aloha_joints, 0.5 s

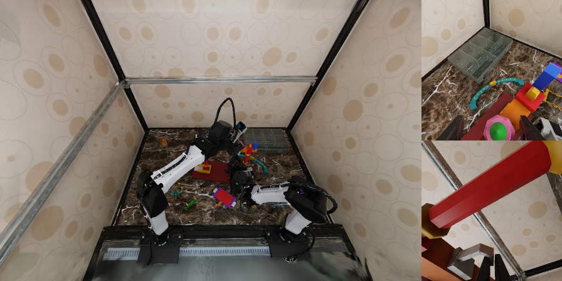R joints 58 96 38 62 63 118, 331 -71 228, 99 -10 2, 8 52 -85, 3. L joints -44 100 98 -30 9 8, 351 -78 311, 48 -70 -53, -83 -56 -2, 55. Camera -126 71 897, 65 -2 -76, -2 -100 0
[-0.759, 1.741, 1.708, -0.525, 0.148, 0.133, 0.61, 1.016, 1.671, 0.661, 1.075, 1.095, 2.063, 0.04]

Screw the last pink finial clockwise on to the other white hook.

[-0.999, 1.797, 1.819, -0.607, -0.636, -0.347, 0.62, 1.016, 1.671, 0.661, 1.075, 1.097, 2.065, 0.00]
